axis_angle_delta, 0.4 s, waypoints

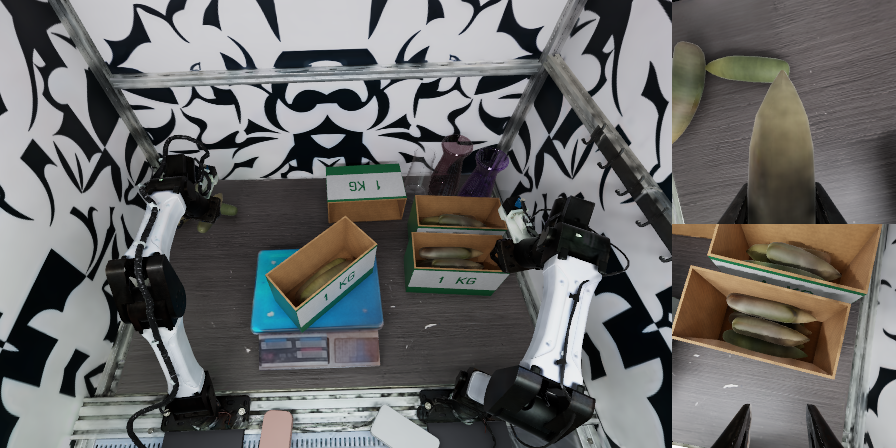R 267 -385 271, 48 8 -87, 17 -99 0, 36. L 487 339 161, 42 -3 -91, -21 -98 -6, 37. Camera -117 -9 959, 57 -1 -82, -3 -100 -1

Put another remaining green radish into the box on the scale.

right position: 0.0 0.0 0.0; gripper: 3.6
left position: -9.1 -11.2 9.0; rotation: 0.24 -0.07 -0.97 17.1; gripper: 0.0
